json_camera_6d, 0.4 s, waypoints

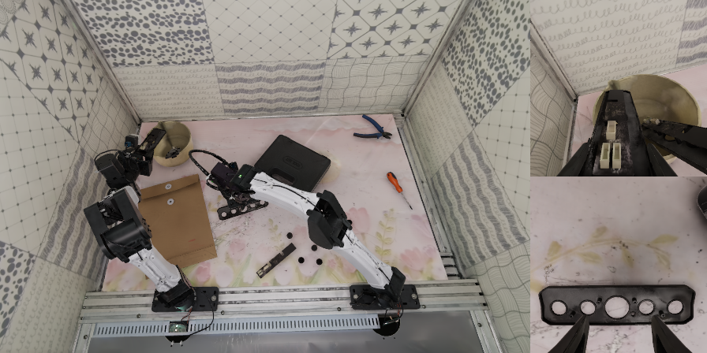R -80 80 1022, -6 24 97, 95 -28 13, 55. L -424 -90 1027, 11 -68 73, 98 21 5, 49. Camera 977, -2 -51 -86
{"right": {"position": [-0.080, 0.080, 1.022], "rotation": [-0.305, -0.928, 0.212, 0.950, -0.282, 0.132], "gripper": 0.055}, "left": {"position": [-0.424, -0.090, 1.027], "rotation": [0.192, -0.703, -0.685, 0.975, 0.213, 0.055], "gripper": 0.049}}

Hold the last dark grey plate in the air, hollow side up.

{"right": {"position": [-0.079, 0.082, 1.024], "rotation": [-0.302, -0.928, 0.217, 0.951, -0.280, 0.128], "gripper": 0.056}, "left": {"position": [-0.421, -0.071, 1.054], "rotation": [0.156, -0.686, -0.710, 0.981, 0.193, 0.030], "gripper": 0.025}}
